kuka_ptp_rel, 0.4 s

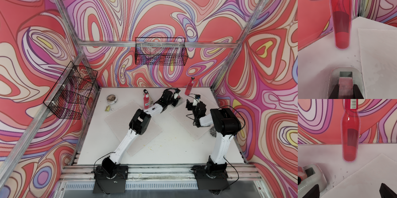R joints 4 117 44 61 6 1, 505 -288 93, 98 -3 -20, -3 -100 0, 78. L joints -39 159 130 8 12 6, 550 -180 72, 58 -74 -35, -79 -61 -1, 16. Camera -130 82 883, 64 -1 -77, -1 -100 1

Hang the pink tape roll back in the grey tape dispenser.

R: GRIP(78.5)
L: PTP_REL {A1 -0.24, A2 -0.10, A3 -0.35, A4 0.33, A5 -0.23, A6 -0.08}
L: GRIP(0.7)
